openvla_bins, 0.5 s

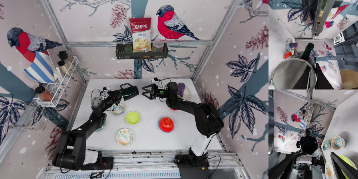R 69 13 804, -99 -11 8, 3 42 91, 88. L -77 11 759, 73 -60 33, -13 -60 -79, 10. Camera 881, -1 -65 -76

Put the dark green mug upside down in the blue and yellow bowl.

128 128 128 127 128 127 255 128 128 128 128 128 128 9
